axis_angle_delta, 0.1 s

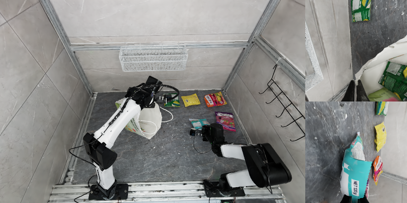R 347 -276 62, 83 2 -56, 56 -6 83, 7. L 409 82 311, 67 -5 -74, -74 2 -67, 3. Camera -112 70 903, 64 -1 -77, -2 -100 -1

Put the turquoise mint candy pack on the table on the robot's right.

right position: 2.6 -2.3 1.9; rotation: -0.37 -0.87 -0.33 12.4; gripper: 0.1
left position: -0.3 0.6 0.0; rotation: 1.00 0.01 0.04 1.6; gripper: 0.0
